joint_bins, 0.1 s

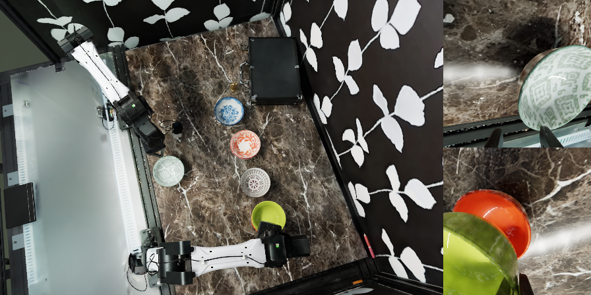R joints -9 112 96 -70 -13 20, 390 -331 126, 11 21 -97, -48 -84 -24, 5. L joints -65 75 48 -44 4 -76, 106 49 98, 7 -33 -94, 17 -93 34, 34. Camera 251 -294 1132, 8 27 -96, 96 -27 0

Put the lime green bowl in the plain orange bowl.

128 128 128 128 128 128 0 128 128 128 128 128 128 94
